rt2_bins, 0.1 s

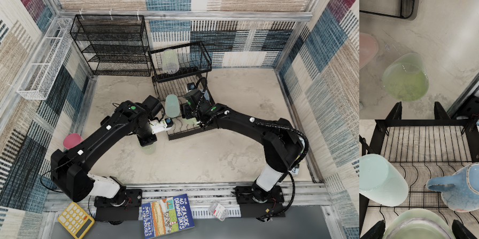R 376 -20 150, 70 23 -68, 29 -96 -3, 73. L 206 163 161, 11 -3 -99, -92 -39 -9, 36. Camera -156 28 920, 51 0 -86, -2 -100 -2

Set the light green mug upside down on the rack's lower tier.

0 128 128 126 127 128 128 167 128 128 127 128 129 129 156
